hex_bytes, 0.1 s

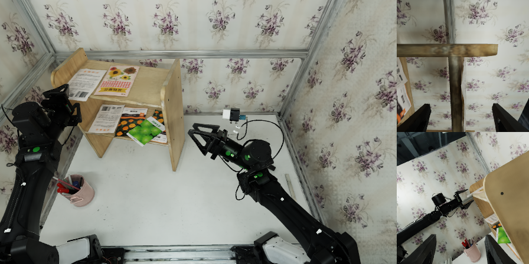R -5 458 395, -87 -30 39, 19 51 84, 57. L -423 457 537, -1 2 100, 0 -100 2, 74. Camera 884, 1 76 65, 100 -1 0

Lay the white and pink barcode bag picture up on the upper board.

8008008008008008005DC800800800800800800374
